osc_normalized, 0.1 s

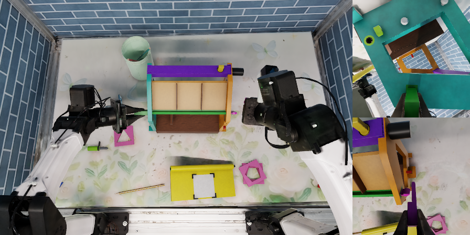R 343 -183 254, 42 10 -90, -6 -99 -14, 11. L 362 150 161, 24 -86 -46, 88 -1 48, 14. Camera 154 18 868, 26 2 -97, -1 -100 -2

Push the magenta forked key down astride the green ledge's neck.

[0.001, 0.043, -0.006, -0.021, 0.067, 0.027, 1.00, 0.000, 0.000, 0.000, 0.000, 0.000, 0.000, 0.80]
